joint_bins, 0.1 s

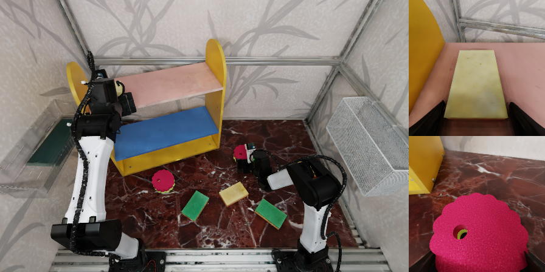R joints 20 116 45 40 5 3, 453 -151 20, 83 22 -51, 26 -97 0, 83. L joints 3 87 108 -47 -16 -7, 423 372 420, 85 32 -43, 35 -94 -1, 86. Camera -116 60 879, 64 0 -77, 0 -100 0

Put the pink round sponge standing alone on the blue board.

128 122 129 117 129 127 167 124 122 126 125 123 124 255
